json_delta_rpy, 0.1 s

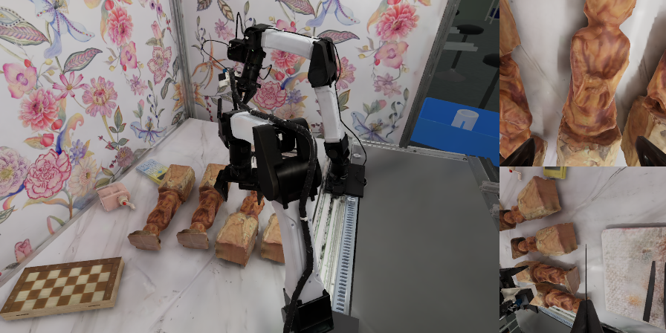R 368 -300 236, 15 46 -88, -11 -87 -47, 2. L 247 22 105, -2 3 -100, -99 -16 2, 94. Camera 11 595 675, 28 -75 -59, -94 -34 -1

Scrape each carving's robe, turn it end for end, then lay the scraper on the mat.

{"right": {"grip": 0.00}, "left": {"position": {"x": 4.2, "y": 5.6, "z": 0.8}, "rotation": {"roll": 0.1, "pitch": -0.1, "yaw": 4.1}, "grip": 1.00}}
